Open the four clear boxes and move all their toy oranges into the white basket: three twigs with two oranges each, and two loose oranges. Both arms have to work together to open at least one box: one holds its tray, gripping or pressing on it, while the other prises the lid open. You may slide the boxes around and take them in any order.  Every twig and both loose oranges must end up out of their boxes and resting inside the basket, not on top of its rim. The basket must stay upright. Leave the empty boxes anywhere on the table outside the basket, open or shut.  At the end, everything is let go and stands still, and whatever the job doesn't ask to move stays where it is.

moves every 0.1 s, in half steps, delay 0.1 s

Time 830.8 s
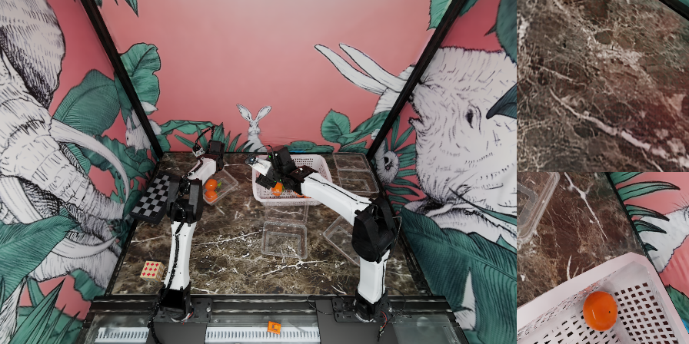C550 R506676393457560568542447574080 L436713424450572548571501571079

R477452425528472493500 L579502449491526490500
R482464428528472493500 L587504439489530490500
R486472432526472492500 L590504434486534491500
R490476448523478495500 L574504445488530492500
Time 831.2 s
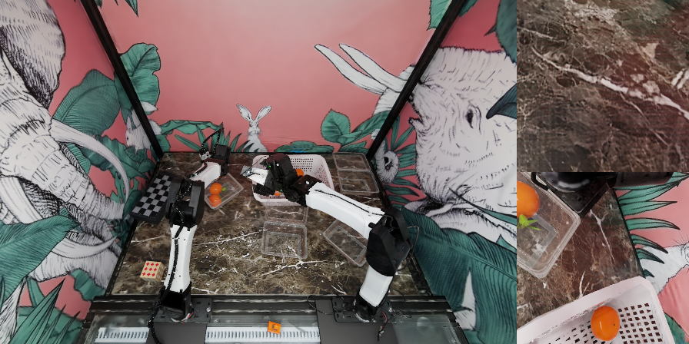C550 R502671381449555567529438573080 L446713418458575551577500564079

R490480448523478495500 L570504439487530494500
R490484442523478495500 L568504432486530493500
R491486446520480496500 L558504435485526495500
R492486442522478497500 L562504430485530495500
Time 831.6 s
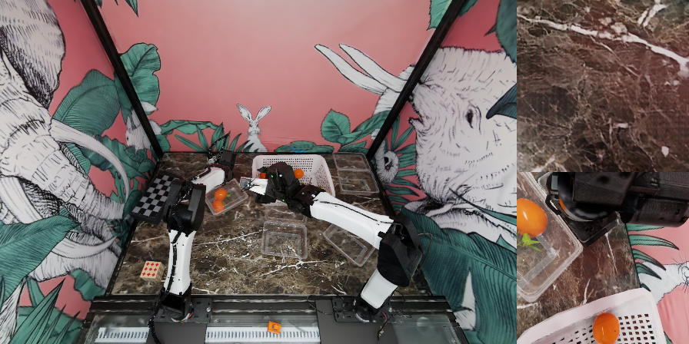C550 R501670373445552565519432571080 L455714410466578553584500554079

R493488440524476498500 L562504424485530495500
R495492446520480496500 L552504429484528497500
R492492442520478496500 L556504424484530497500
R494492439522476497500 L553504419484530497500
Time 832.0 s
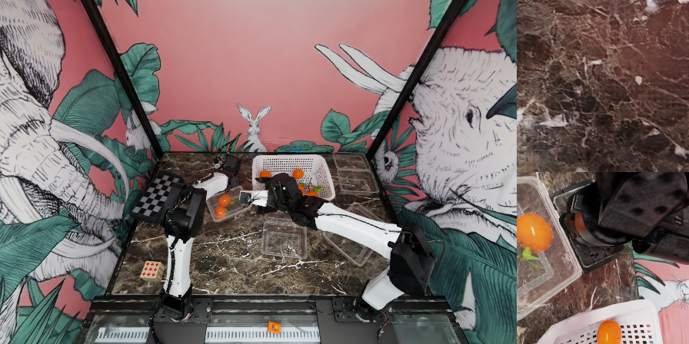C550 R500671365440549563511426567080 L463714402475581553590500543079

R498496444520478498500 L543502424486526497500
R497498440520476498500 L546500421486528497500
R496498437524474498500 L546498416486530497500
R496500444520478498500 L539496424488526498500
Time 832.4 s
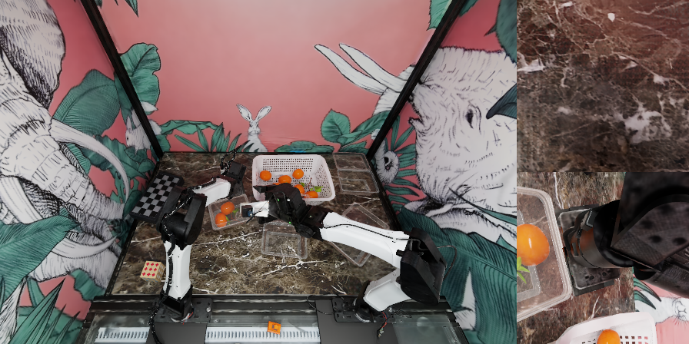C550 R500672357435546560502421562080 L470715392482584550595501532079

R496502439522476497500 L538494420488528498500
R496500437522476499500 L537492418489528496500
R498502444520478498500 L530492426491524497500
R499502441520476498500 L532490420491526497500
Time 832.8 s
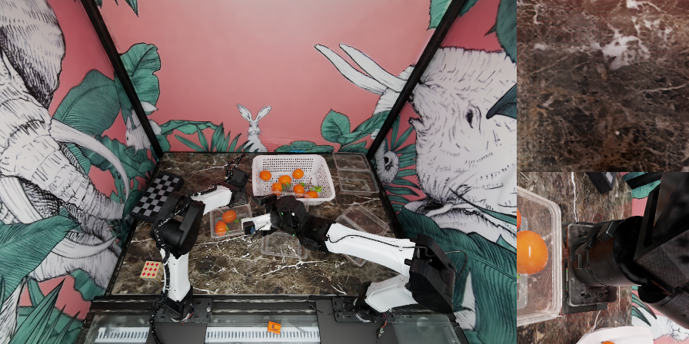C550 R500675348430543556493417556080 L475715381488587547598502520079

R498504438523476500500 L531492416488528498500
R501506441520478498500 L525494422488524498500
R500508439522476499500 L522494417488526498500
R500506439522476499500 L519496409487528500500
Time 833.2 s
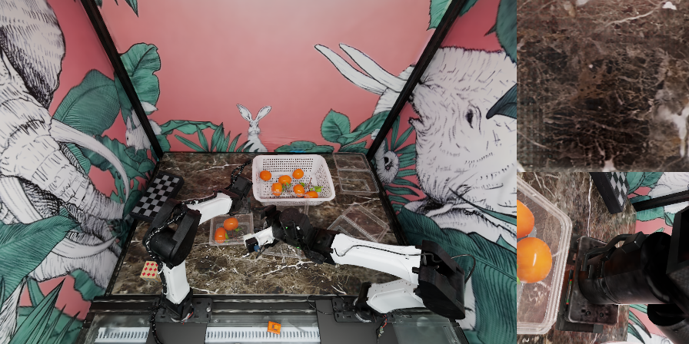C550 R500677339425541551486413548080 L479715370495589545600502509079

R502506444520478498500 L514496416489524501500
R502508439520476498500 L515496412487526500500
R503508437522476499500 L512498409487528500500
R502510444520478498500 L506500415487524502500
